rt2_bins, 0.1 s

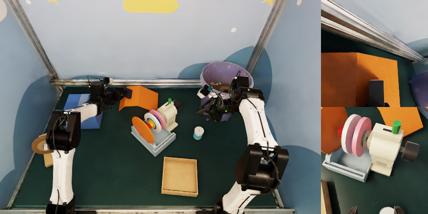R 378 -235 252, 33 69 -65, 90 -44 0, 34. L 619 144 113, 68 -65 -32, -18 -58 80, 12. Camera -133 -43 882, 64 -2 -76, 0 -100 2

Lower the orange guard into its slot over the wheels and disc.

0 128 128 128 128 128 128 163 123 129 129 133 129 131 255
